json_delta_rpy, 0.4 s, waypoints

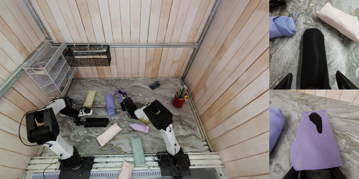R 443 17 26, 78 35 -52, 41 -91 1, 52. L 267 267 80, -1 -67 -74, -100 1 0, 80. Camera -122 -52 880, 64 -2 -77, -2 -100 0

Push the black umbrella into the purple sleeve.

{"right": {"position": {"x": 1.5, "y": -10.1, "z": -8.6}, "rotation": {"roll": -1.4, "pitch": -2.1, "yaw": -3.4}, "grip": 0.11}, "left": {"position": {"x": -1.1, "y": -1.1, "z": 0.9}, "rotation": {"roll": -0.4, "pitch": 0.5, "yaw": -0.1}}}
